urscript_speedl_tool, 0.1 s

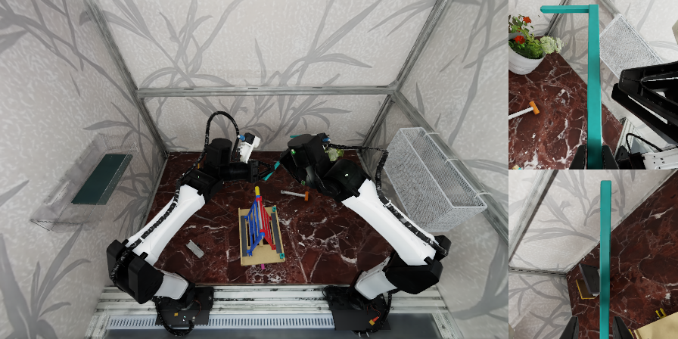R 96 488 454, -25 51 83, 63 73 -26, 26. L 43 524 436, 91 28 31, 42 -63 -66, 11. Camera 888, -1 77 64, 100 1 0

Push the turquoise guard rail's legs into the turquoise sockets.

speedl(in_tool([0.001, 0.005, 0.018, 0.00, 0.00, 0.00]), a=5) # right
rq_move(183) # right
speedl(in_tool([0.000, 0.000, 0.000, 0.00, 0.00, 0.00]), a=5) # left
rq_move(255) # left
